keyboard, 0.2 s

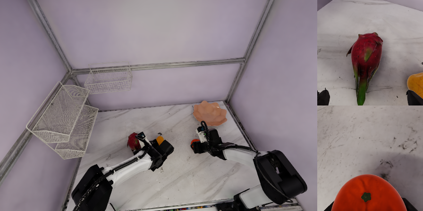R 215 821 440, -34 78 53, 93 20 30, 69. L -111 724 380, -47 58 67, 83 2 56, 91. Camera 869, -2 72 70, 100 3 0

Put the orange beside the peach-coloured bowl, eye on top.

R> d3 f1 w7 i3 j2 x17 L> d21 f8 w9 i1
